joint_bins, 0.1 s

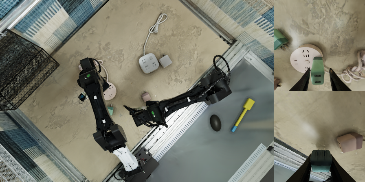R joints 69 113 81 -58 1 24, 137 31 46, 1 -1 -100, 70 -71 1, 39. L joints -24 134 121 -75 -1 -111, 426 115 67, 3 1 -100, 100 -6 3, 46. Camera 212 63 1011, 6 -6 -100, -73 -68 0

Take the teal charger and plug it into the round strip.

122 131 135 127 117 142 0 129 127 135 122 128 130 130
